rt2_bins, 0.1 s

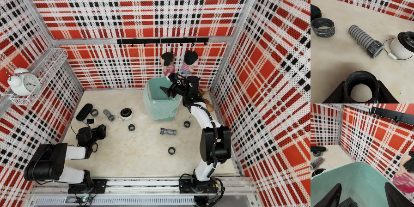R 487 -138 320, 64 75 -12, 75 -60 28, 71. L 340 294 49, 87 -11 -48, 1 -97 23, 45. Camera -129 -86 890, 63 1 -78, 0 -100 -2

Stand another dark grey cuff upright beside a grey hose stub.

0 119 128 128 130 132 130 64 130 133 126 134 125 131 255
